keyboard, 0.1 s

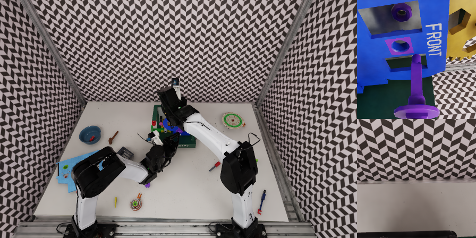R -14 591 605, 2 45 89, 100 1 -3, 42. L -5 723 496, 47 4 88, 13 -99 -3, 9. Camera 870, 0 77 64, 100 0 0

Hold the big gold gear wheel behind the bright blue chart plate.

R> x42 L> f1 x9
